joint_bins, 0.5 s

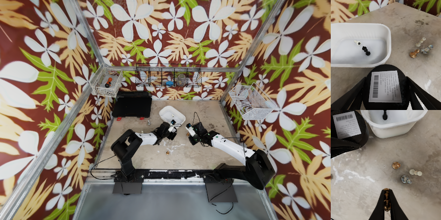R joints 32 74 43 -32 0 0, 253 -143 86, 38 24 -89, 53 -85 0, 12. L joints -42 100 46 17 1 1, 330 -1 70, 57 -55 -61, -70 -72 0, 82. Camera -116 66 895, 63 -1 -78, 0 -100 1

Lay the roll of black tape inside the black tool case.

128 128 128 128 128 128 1 128 127 128 128 127 128 111
